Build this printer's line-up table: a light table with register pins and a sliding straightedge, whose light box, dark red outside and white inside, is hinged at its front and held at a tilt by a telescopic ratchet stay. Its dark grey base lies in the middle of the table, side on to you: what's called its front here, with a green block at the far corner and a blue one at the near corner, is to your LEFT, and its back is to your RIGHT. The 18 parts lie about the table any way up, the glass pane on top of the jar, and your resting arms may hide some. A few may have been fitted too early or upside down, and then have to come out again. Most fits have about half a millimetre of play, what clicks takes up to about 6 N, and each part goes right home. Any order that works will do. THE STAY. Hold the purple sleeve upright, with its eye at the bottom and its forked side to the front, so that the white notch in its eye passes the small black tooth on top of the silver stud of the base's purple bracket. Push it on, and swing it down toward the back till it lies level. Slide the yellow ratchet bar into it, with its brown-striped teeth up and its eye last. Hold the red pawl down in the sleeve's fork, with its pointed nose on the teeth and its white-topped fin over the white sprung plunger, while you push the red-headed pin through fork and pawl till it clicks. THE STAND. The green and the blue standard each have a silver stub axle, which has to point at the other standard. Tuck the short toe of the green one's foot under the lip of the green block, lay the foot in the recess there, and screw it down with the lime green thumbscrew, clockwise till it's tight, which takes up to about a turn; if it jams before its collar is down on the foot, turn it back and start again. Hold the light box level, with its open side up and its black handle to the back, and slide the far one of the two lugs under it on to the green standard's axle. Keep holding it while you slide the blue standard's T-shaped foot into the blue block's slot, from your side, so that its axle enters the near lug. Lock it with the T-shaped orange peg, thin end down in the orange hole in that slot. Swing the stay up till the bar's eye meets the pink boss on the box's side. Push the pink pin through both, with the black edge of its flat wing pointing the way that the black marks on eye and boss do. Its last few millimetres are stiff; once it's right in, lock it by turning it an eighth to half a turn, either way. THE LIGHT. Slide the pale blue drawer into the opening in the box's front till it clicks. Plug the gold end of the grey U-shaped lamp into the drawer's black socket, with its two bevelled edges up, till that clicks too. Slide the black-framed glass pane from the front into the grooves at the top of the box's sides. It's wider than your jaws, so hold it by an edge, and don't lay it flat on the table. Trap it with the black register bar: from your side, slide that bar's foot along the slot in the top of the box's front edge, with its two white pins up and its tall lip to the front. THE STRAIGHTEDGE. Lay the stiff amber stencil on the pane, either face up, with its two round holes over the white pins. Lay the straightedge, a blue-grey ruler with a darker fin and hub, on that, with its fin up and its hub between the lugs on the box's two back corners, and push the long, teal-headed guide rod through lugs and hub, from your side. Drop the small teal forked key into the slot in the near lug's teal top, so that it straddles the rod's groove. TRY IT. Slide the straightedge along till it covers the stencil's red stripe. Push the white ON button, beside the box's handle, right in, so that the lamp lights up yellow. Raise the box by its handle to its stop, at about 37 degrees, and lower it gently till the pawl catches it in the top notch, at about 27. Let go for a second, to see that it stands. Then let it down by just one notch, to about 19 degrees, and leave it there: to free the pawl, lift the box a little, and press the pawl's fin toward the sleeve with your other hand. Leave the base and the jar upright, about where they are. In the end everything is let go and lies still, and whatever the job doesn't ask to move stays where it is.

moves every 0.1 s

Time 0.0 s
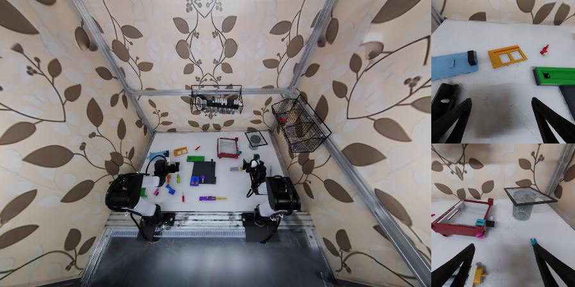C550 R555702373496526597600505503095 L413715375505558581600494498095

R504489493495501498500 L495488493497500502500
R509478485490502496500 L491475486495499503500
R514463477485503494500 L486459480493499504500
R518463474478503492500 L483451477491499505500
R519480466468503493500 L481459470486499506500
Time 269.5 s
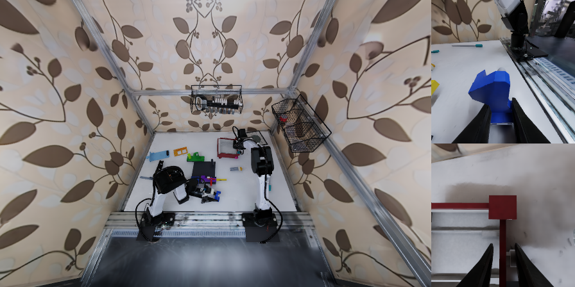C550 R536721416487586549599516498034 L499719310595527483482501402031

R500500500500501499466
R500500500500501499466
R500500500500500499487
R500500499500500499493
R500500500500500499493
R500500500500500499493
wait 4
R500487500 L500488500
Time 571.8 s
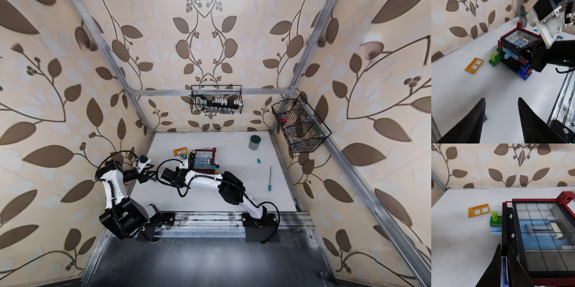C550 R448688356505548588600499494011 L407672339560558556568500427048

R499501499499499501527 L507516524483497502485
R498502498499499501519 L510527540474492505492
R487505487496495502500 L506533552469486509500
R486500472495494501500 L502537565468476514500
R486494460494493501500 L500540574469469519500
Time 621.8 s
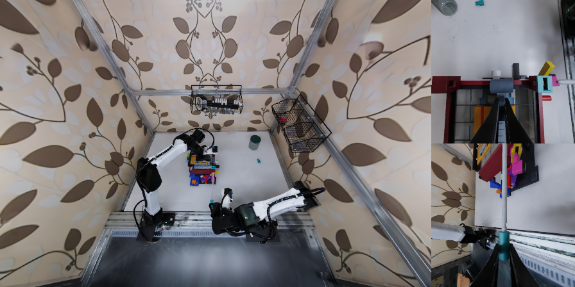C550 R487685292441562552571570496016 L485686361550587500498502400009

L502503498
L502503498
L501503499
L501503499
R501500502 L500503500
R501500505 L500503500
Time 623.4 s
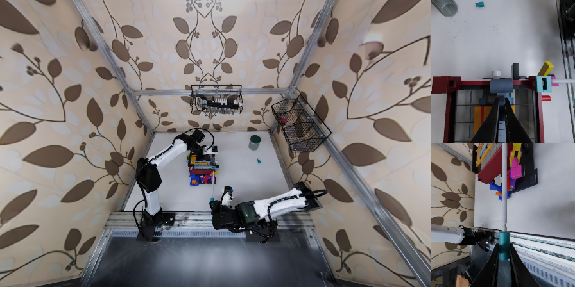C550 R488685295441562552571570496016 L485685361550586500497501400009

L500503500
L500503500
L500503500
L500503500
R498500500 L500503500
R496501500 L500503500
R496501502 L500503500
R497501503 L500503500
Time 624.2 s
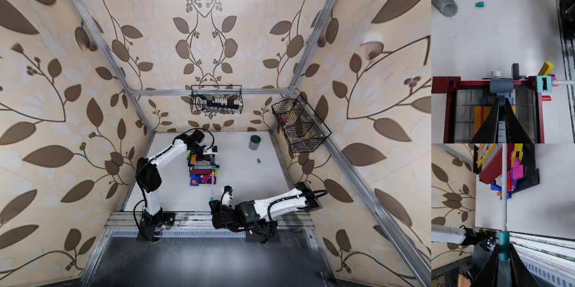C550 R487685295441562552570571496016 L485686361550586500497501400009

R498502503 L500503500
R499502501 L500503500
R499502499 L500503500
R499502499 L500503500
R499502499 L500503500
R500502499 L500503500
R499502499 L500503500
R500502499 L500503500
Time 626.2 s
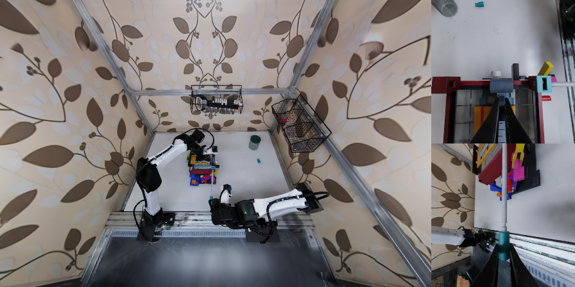C550 R486685297441562551571570497015 L485686361550586500497501400009

R501500504 L500502500
R501499504 L500503500
R501499504 L500503500
R501499504 L500503500
R501499504 L500503500
R503498507503503500490 L500503500
R505497509504505500490 L500502500
R503498510505506506490 L500502500
R502499510506507512490 L500502500
R505499511506505505490 L500502500
R508497511504503496490 L500502500
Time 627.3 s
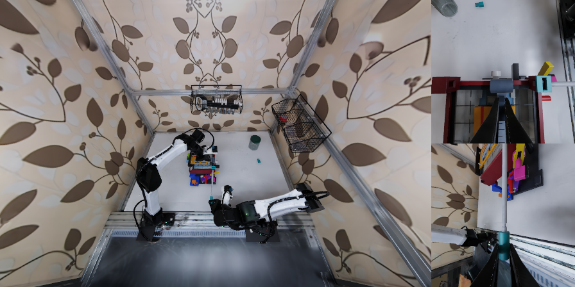C550 R487686297438558553568573499016 L485686361550586500497501400009

R508493511501503488490 L500503500
R506490508498503483490 L500502500
R504492508499504492490 L500502500
R504495506502504504490 L500502500
R504496505503503507490 L500503500
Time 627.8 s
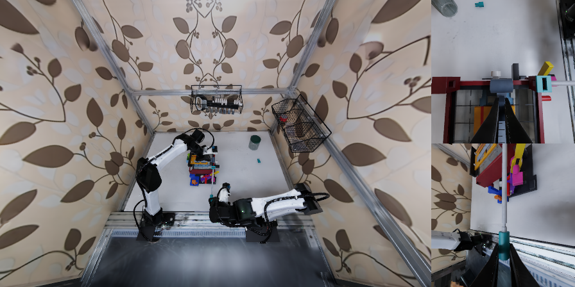C550 R487686299444564553574567497016 L485686361550586500497501400009

R504496506503503506490 L500503500
R504495506502504503490 L500502500
R504495506502505502490 L500502500
R504495506502504502490 L500502500
R504495506502504502490 L500502500
R504495506502504502490 L500502500
R504496505502504502490 L500502500
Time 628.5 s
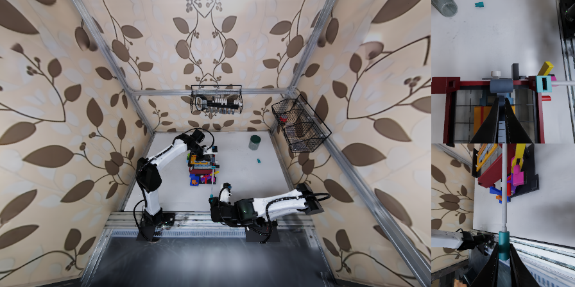C550 R487685299443562553572569497016 L485686361550586500497501400009

R504496506502504501490 L500502500
R504497506502504501490 L500503500
R504497506503503500490 L500502500
R504498505503503500490 L500502500
R504499505503503499490 L500502500
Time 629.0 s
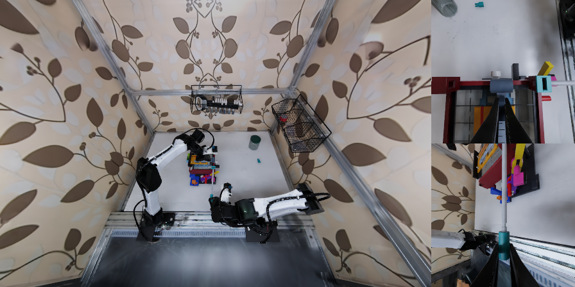C550 R487685299442561554571570496016 L485686361551586500497501400009

R503499505503502499490 L500502500
R503499504 L500502500
R502500503 L500502500
R502500503 L500502500
R502500503 L500502500
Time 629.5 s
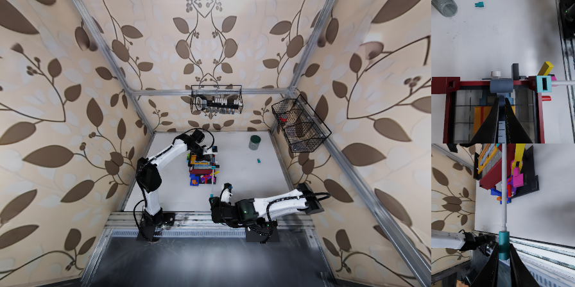C550 R487685299442561555571570496016 L485686361551586500497501400009

R502500503 L500502500
R501500502 L500502500
L500502500
L500502500
R499501496499499499490 L500502500
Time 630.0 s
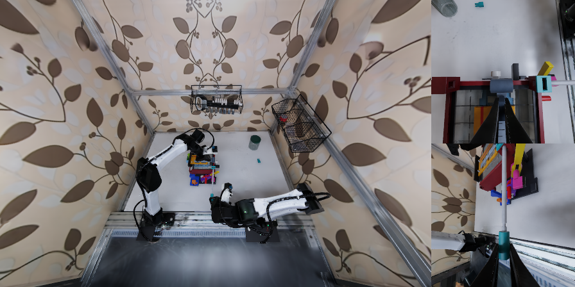C550 R487684300443560556571570496016 L485686361551586500497501400009

R498502493 L500502500
R498502491 L500502500
R496502488497498500490 L500502500
R494502486495497501490 L500502500
R493503484494497501490 L500502500
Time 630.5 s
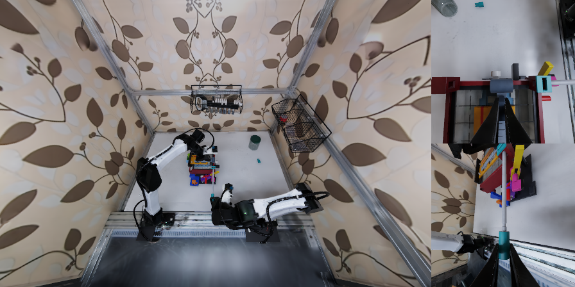C550 R488684300445559559572569498016 L485686361551586500497501400009

R493503484494496501490 L500502500
R492504483493496501490 L500502500
R491503482491495502490 L500502500
R490504483491495501490 L499502500
R491504483491494501490 L500502500
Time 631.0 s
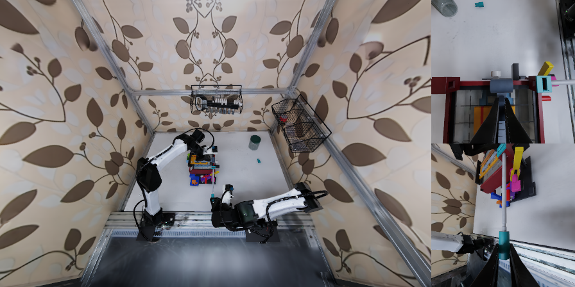C550 R489684299445558560572569498015 L485686361551586500497501400009

R491504483491494501490 L500502500
R491503483491494501490 L500502500
R491503483491494501490 L499502500
R491503484491494501490 L499502500
R491504485492494501490 L500502500
R492505485492494500490 L500502500
R493505486493494500490 L499502500
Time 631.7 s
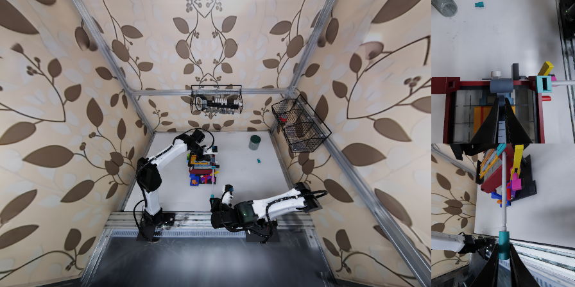C550 R488684299445558560571570496016 L485686361551586500497501400009

R493506487493494500490 L499502500
R494506487493494499490 L499502500
R494506488494494499490
R495506489494494500490
R495506489495494500490
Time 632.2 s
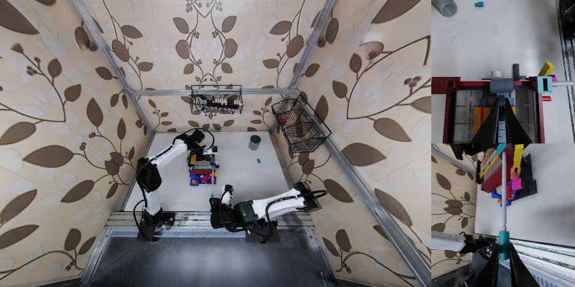C550 R488684298445559559571571496016 L485686361551586499497501400009

R495506489495494500490
R495506489495495500490
R495506490495495500490
R496505491495495500490
R498504494497497499490
R504500507503502499490
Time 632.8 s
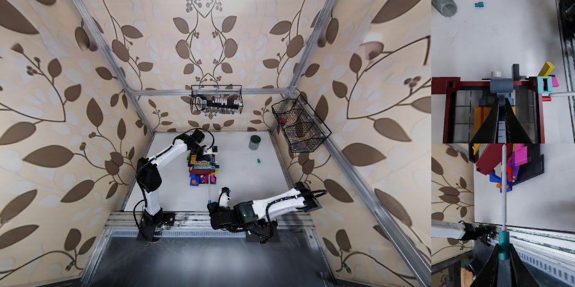C550 R485686291439565545571570495016 L485686361551586499497501400009

R507498515507506499490
R507497517508507499490
R507495517508507500490
R506494516508507500490
R506495514507506500490
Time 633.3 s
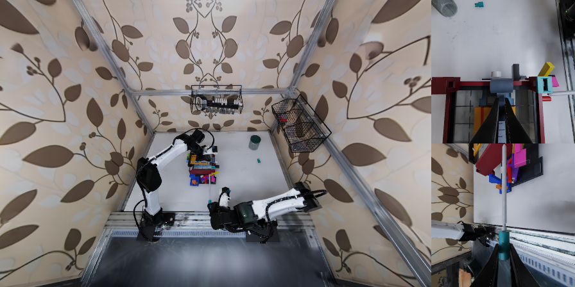C550 R485686292440564547571570496016 L485686361551586499497501400009

R505495511506505500490
R504497508504504500490
R503498505503503500490
R501499503
hold
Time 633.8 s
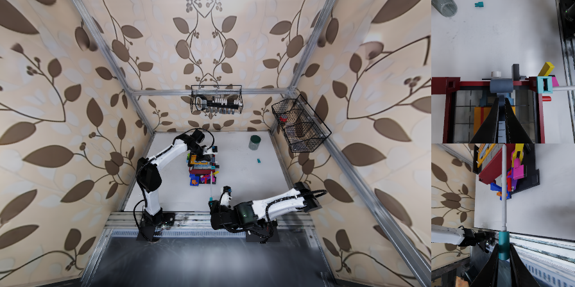C550 R486685295442562553571570497016 L486686361551586499497501400009

hold
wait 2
R499500499500501500490
R499500500502503499490
R499500501502503499490
R499498502502503500490
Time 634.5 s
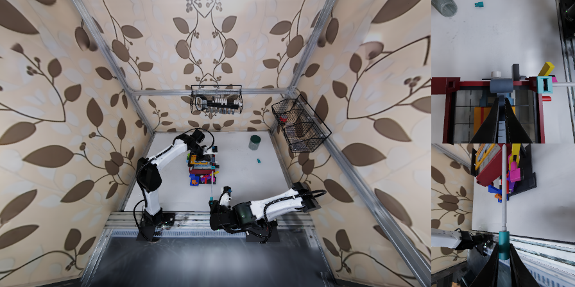C550 R487687296445562556573568496016 L486686361551586499497501400009

R498494500
R498494499
R498494499
R498494499
R498494499
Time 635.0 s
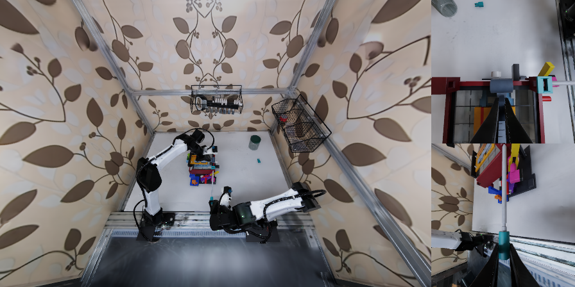C550 R487686296445561557572569496016 L486686361551586499497501400009

R498495499
R498496499
R498498499
hold
hold
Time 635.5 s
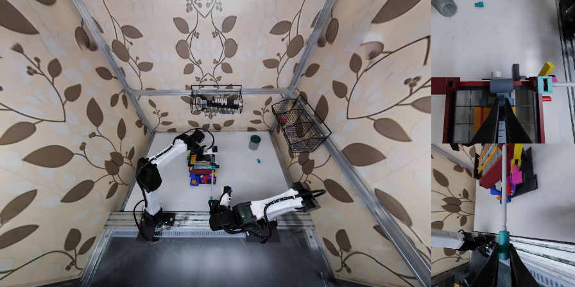C550 R486685296445560557572570496016 L486686361551586499497501400009

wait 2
R498502499
R497502499
R497502499
R498501499
R498500499
R498499499
R498499499
R498499499
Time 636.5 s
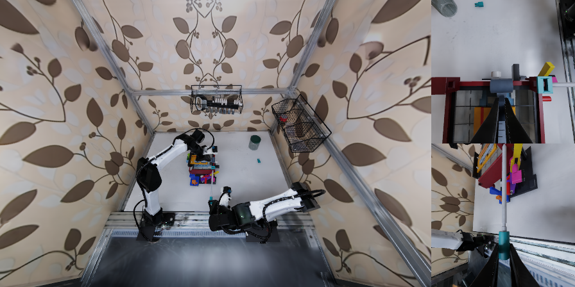C550 R486686296445561557572569496016 L486686361551586499497501400009

hold
hold
R500500501
R500500502
R501500503
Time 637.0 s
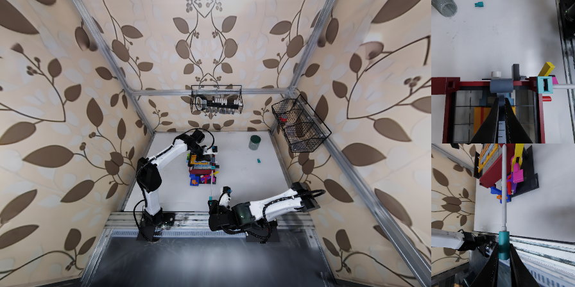C550 R485685296444560557571570496016 L486686361551586499497501400009

R502500504
R502500505
R503500506
R503501505
R503501504
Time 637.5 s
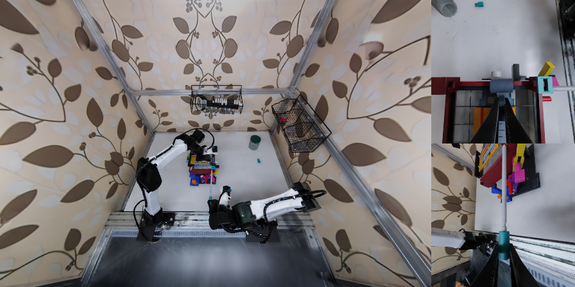C550 R485685296443560556571570496016 L486686361551586499497501400009

R503502504
R503502504
R503502504
R503502504
R503503504
R503503504
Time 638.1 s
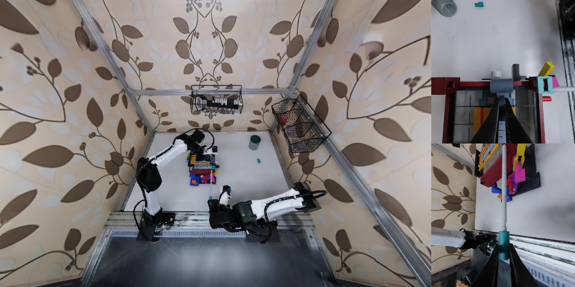C550 R485684296443561555571570496016 L486686361551586499497501400009

R504502506503502498490
R506501508504504498490
R505502509505505504490
R504503509506505510490
R507503509506503503490
R509502509505502494490
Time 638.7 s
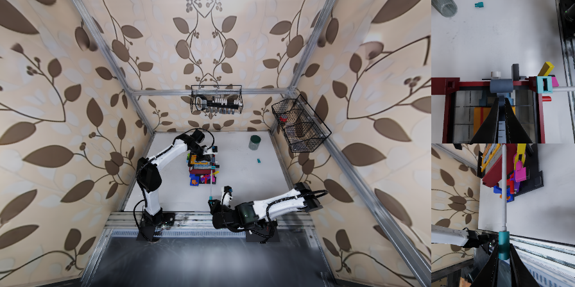C550 R486685296439557555567574498016 L486686361551586499497501400009

R508498510502503485490
R506495510500503480490
R504496511501505490490
R505500511504506502490
R506502511505506505490
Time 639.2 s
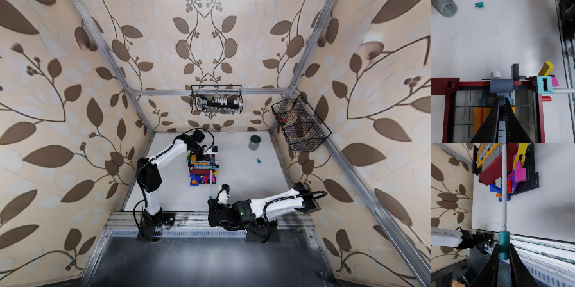C550 R485684296444563553573568497016 L486686361551586499497501400009

R506501511505506504490
R506501511505506500490
R506502511505506499490
R506502511505506499490
R506502511505506499490
R506502511505506499490
R506502511505506499490
R506502507505505499490
R505502504504505499490
R505502502504505499490
R505502500504505499490
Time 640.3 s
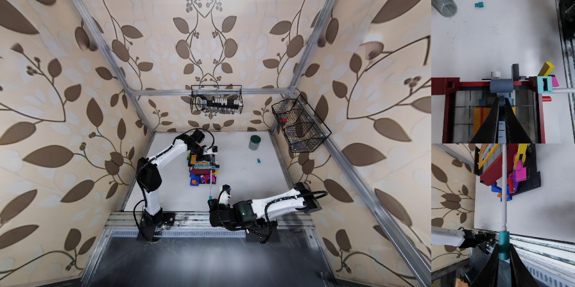C550 R485684296443562554572569497016 L486686361551586499497501400009

R505501499503504499490
R505502496502503499490
R504502495
R503502494500501500490
R502502495
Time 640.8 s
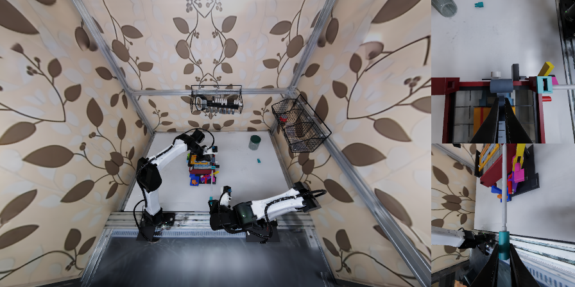C550 R486685296443561556572570497016 L486686361551586499497501400009

R502502497
R502502497
R502502497
R502502497
R502502498
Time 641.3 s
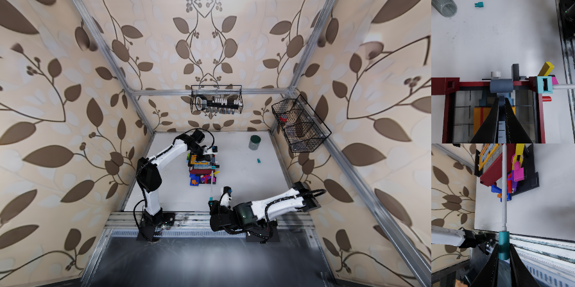C550 R486685295443561555571570496016 L486686361551586499497501400009

R501502499
hold
hold
hold
hold
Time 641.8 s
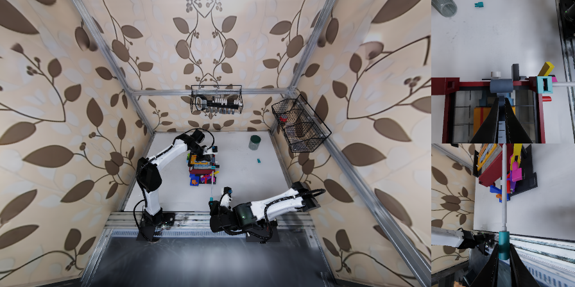C550 R487685295444561556572569496016 L486686361551586499497501400009

hold
R500499501
R501499503501501500490
R501499503
R501499503
R501499502
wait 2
R500499503
R500499504
R500499504
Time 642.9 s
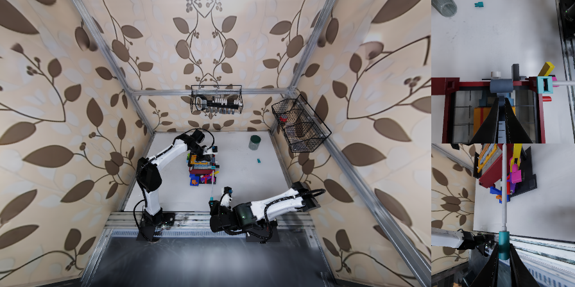C550 R487685296445561557572569496016 L486686361551586499497501400009

R500499505
R500499505
R499499504
R500500503
R500501502
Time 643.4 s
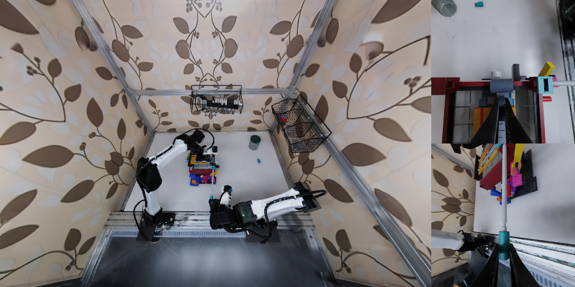C550 R487684297445560558572569496016 L486686361551586499497501400009

R500502501
R500502501
hold
hold
hold
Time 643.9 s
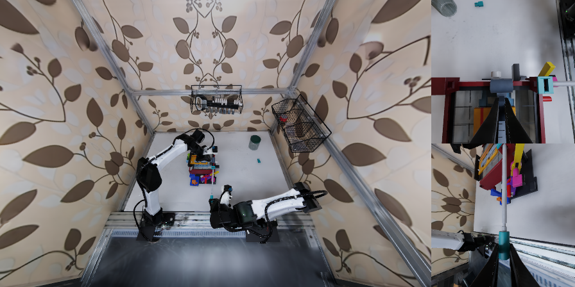C550 R487685298444560557572569497016 L486686361550586499497501400009

R500501502
R500501505500500500490
R500500506
R500500507
R500500507
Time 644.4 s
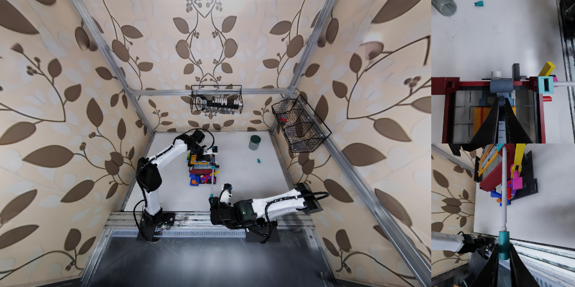C550 R487685300444560557572570496016 L486686361550586499497501400009

R500500506
R501501506
R501500507
R500500507
R500500507
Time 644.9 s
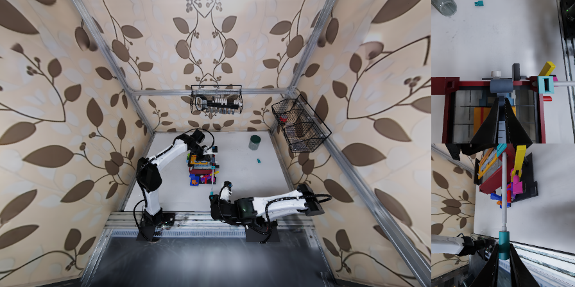C550 R487685303444560557572570496016 L485686361550587500497501400009

R500501508
R500500506
R500500507
R500500507
R500500506
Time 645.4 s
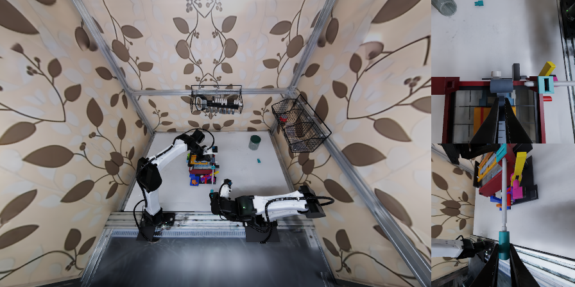C550 R487685306445560557572569496016 L485686361550587500497501400009

R500500507
R500500507
R500500507
R500500504
hold
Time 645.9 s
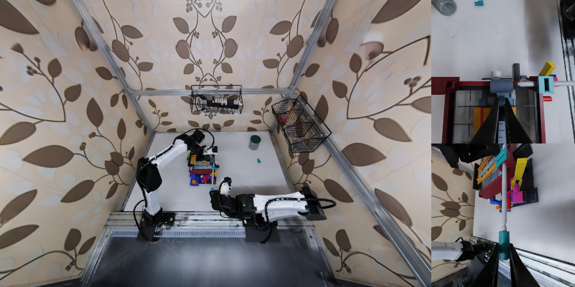C550 R487685308445561557572569497016 L485686361550587500497501400009

hold
hold
hold
L501500500
L502500500
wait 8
R500500502500501500490
R500500504
R500500506
R501500507
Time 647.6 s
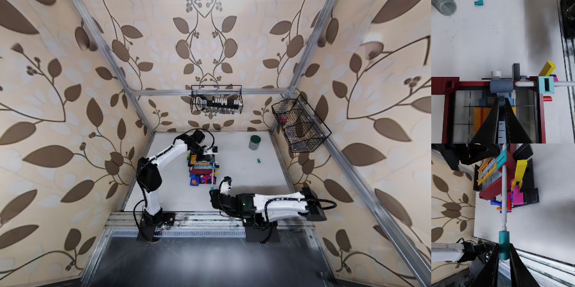C550 R487685309444560557571570495016 L485686361550587499497501400009

R502501508
R502501508
R502502508
R502502508502500497490
R502502508
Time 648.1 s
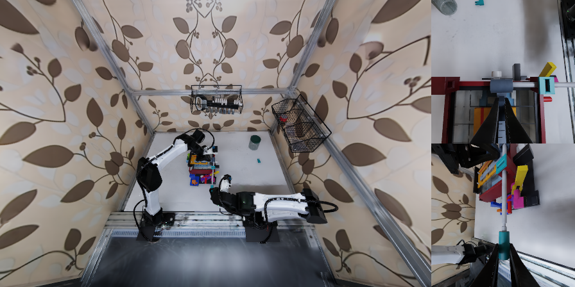C550 R487684312444560557571570495016 L486686362550587500498501400009

R502502509
R502501510
R502501511
R502501511
R502502510
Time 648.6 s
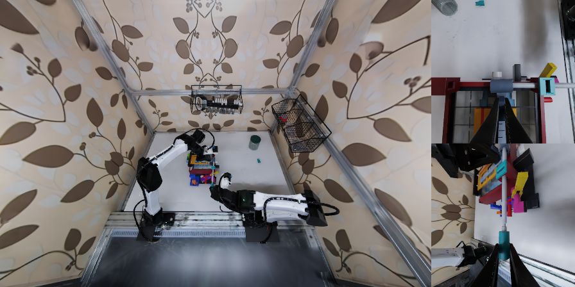C550 R487684315444561557571570495016 L486686362550587500498501400009

R502501510
R501501510
R501502511
R501502512
R501501511
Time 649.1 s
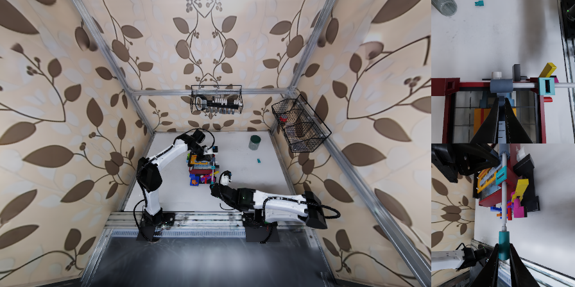C550 R488684318444561556571570495016 L486686361550587500497501400009

R501502508
R501502505
R501501504
R501501504
R501501504
R501501504
R501501504
